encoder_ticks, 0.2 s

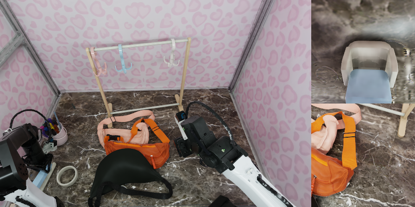R joints 36 57 64 -57 12 5, 235 -180 247, 63 19 -75, 40 -91 10, 67. L joints 28 100 61 -63 -10 37, 204 448 44, -24 5 -97, -16 -99 -1, 30. Camera -111 -68 871, 65 -1 -76, -2 -100 -1
2454,2695,2777,1398,2188,2108,67,2371,3183,2747,1335,1938,2472,30

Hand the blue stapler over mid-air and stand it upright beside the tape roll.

2454,2695,2777,1398,2188,2108,68,2373,3188,2745,1322,1937,2471,23
